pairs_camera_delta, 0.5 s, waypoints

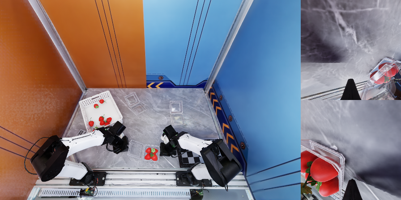R 71 355 839, -46 66 60, 89 30 35, 0. L -146 322 839, 46 63 63, 83 -56 -5, 0. Camera 892, -1 -65 -76

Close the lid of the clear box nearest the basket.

R: position x=+0 y=-3 z=+0 rotation rx=+0.8 ry=+0.2 rz=+0.2 | L: position x=+55 y=-40 z=-53 rotation rx=-0.1 ry=-1.5 rz=-1.0
